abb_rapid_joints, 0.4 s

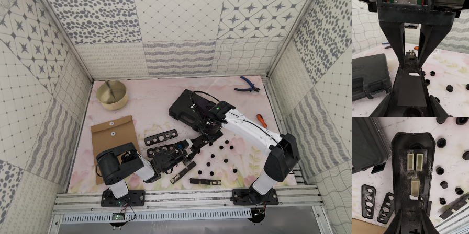R joints 42 95 84 -72 1 96, 242 -89 147, 7 7 -100, -81 -57 -10, 24. L joints -61 99 18 77 -5 3, 207 -32 124, 56 -82 -9, -83 -56 -4, 49. Camera -139 38 977, 51 2 -86, -1 -100 -2
T_ROB_R: MoveAbsJ [42.3,95.3,84.2,-72.4,0.6,96.4], vmax, fine, tool0;
T_ROB_R: g_MoveTo 24.3;
T_ROB_L: MoveAbsJ [-60.7,98.9,17.5,76.6,-4.8,3.5], vmax, fine, tool0;
T_ROB_L: g_MoveTo 49.4;

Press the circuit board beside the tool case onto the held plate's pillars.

T_ROB_R: MoveAbsJ [42.2,96.9,84.1,-73.1,0.1,96.4], vmax, fine, tool0;
T_ROB_R: g_MoveTo 8.3;
T_ROB_L: MoveAbsJ [-60.7,98.9,17.5,76.5,-5.1,3.5], vmax, fine, tool0;
T_ROB_L: g_MoveTo 25.3;
